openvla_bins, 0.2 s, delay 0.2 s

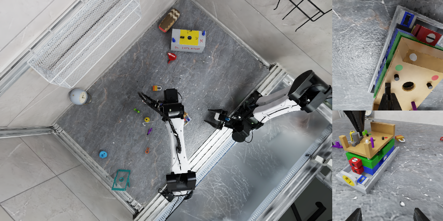R 231 30 855, -89 -30 35, 35 -94 7, 60. L 31 23 819, 2 10 100, 45 -89 8, 4. Camera 928, 0 -7 -100

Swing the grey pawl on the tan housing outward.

128 128 128 128 128 128 158 128 128 130 128 128 128 0
